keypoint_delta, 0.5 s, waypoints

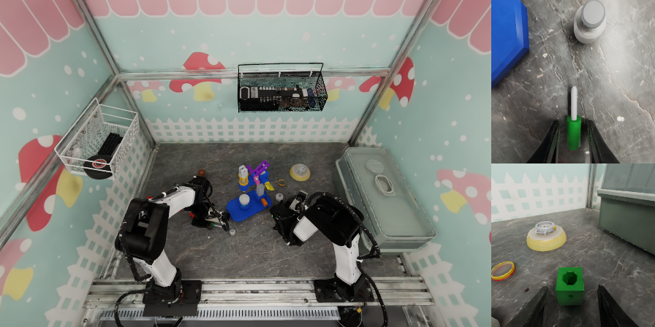R 252 844 467, 53 18 83, 84 -1 -54, 51. L -149 869 368, 26 96 -6, -24 0 -97, 27. Camera 883, 0 78 63, 100 0 0

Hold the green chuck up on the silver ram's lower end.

R506508512488503503498505503 L494474498513496490486505506
